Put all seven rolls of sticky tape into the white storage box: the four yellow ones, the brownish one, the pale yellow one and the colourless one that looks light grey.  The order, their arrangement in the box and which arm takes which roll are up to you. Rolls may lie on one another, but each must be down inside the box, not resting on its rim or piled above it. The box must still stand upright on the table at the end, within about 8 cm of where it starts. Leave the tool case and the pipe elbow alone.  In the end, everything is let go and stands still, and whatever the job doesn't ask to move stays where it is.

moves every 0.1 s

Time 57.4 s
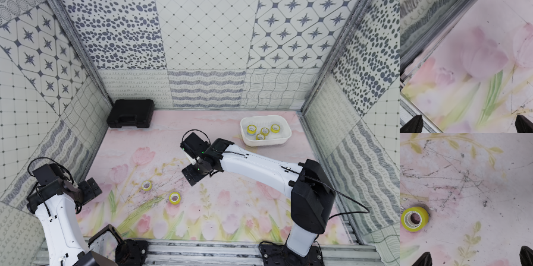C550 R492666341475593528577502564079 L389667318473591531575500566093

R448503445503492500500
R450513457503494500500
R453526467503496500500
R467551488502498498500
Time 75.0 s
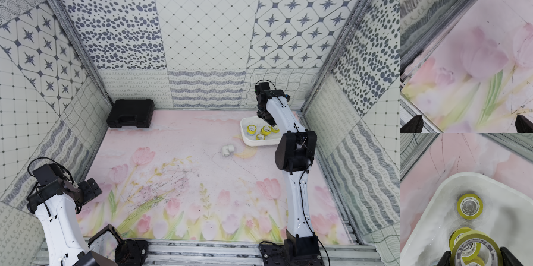C550 R588670413548583530555498417041 L389667318473591531575500566093

hold
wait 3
R502506503
R505511505
R513525511
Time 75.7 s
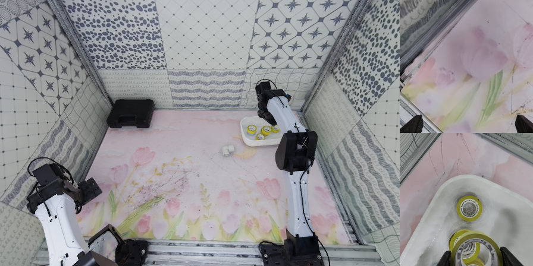C550 R589670414548582530555499416041 L389667318473591531575500566093

R520539517500501501490
R522547518
R521548518
R513535516500497501490
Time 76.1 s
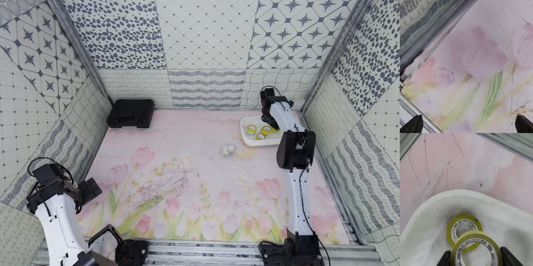C550 R598684417550582526551496414041 L389667318473591531575500566093

R506523515502496502490
R500512513503496502490
R497509511502496502490
R497510507501497502514
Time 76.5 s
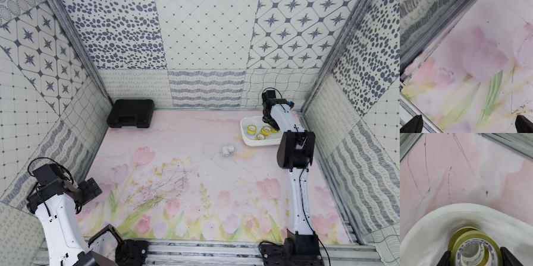C550 R600687420550581529552498415042 L389667318473591531575500566093

R496511505500497503512
R496498503500497503509
R495487502499497503500
R490465493499497503500
